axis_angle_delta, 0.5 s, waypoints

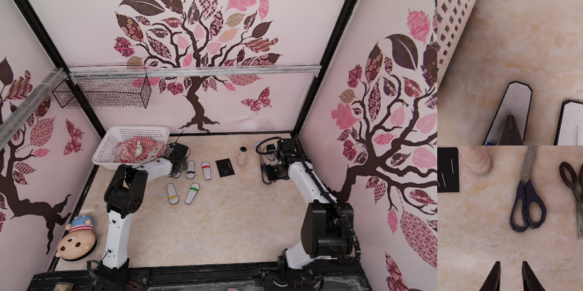R 357 -302 138, 41 7 -91, 19 -98 0, 26. L 508 146 17, 58 12 -81, 19 -98 -1, 0. Camera -128 -49 894, 66 -3 -75, -4 -100 0

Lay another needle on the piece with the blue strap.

right position: 0.0 0.0 0.0; gripper: 2.6
left position: 0.5 -0.1 0.3; rotation: -0.23 -0.97 0.11 0.8
